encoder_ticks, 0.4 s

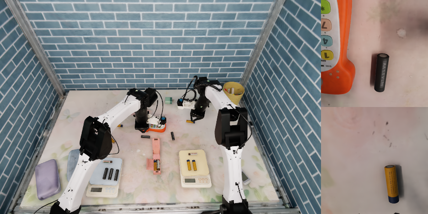R joints 5 136 121 -70 -11 -66, 477 -230 72, 6 21 -98, 95 -32 -1, 29. L joints -34 143 133 -78 0 57, 409 35 68, 3 -1 -100, -100 1 -3, 22. Camera -143 -31 866, 66 -2 -75, -3 -100 1
2099,3593,3427,1246,1917,1297,29,1666,3673,3563,1155,2044,2700,22

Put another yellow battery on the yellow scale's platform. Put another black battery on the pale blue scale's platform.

2080,3654,3520,1202,1890,1205,30,1658,3707,3603,1118,2047,2731,22
